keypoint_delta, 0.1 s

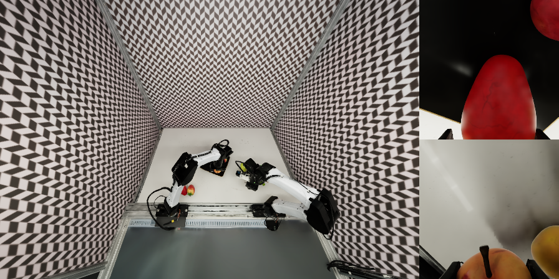R 266 809 260, -2 100 3, 48 -2 88, 48. L 50 829 375, -1 100 -1, 100 1 8, 62. Camera 882, -1 78 63, 100 1 0

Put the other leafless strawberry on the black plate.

R485459516496500502490502495 L473452486496499509507500496
